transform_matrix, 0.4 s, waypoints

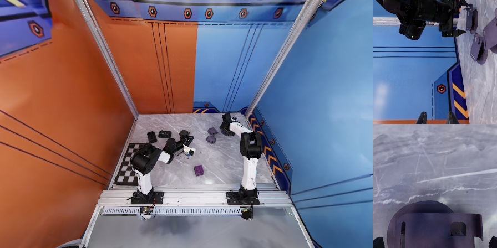R 528 -326 39, 44 -35 -83, -63 -78 -1, 93. L 368 16 147, 56 -83 -2, -2 1 -100, 19. Camera -114 55 885, 64 0 -76, 0 -100 0
right matrix: 0.638 -0.632 0.440 0.528 -0.527 -0.775 -0.348 -0.326 0.561 -0.010 -0.828 0.039; gripper: 0.093
left matrix: -0.826 -0.017 0.563 0.368 -0.563 0.008 -0.826 0.016 0.010 -1.000 -0.016 0.147; gripper: 0.019

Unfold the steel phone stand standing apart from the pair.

right matrix: 0.702 -0.509 0.497 0.500 -0.423 -0.860 -0.284 -0.225 0.572 -0.011 -0.820 0.082; gripper: 0.082
left matrix: -0.826 -0.015 0.563 0.368 -0.563 0.009 -0.826 0.016 0.008 -1.000 -0.016 0.147; gripper: 0.018
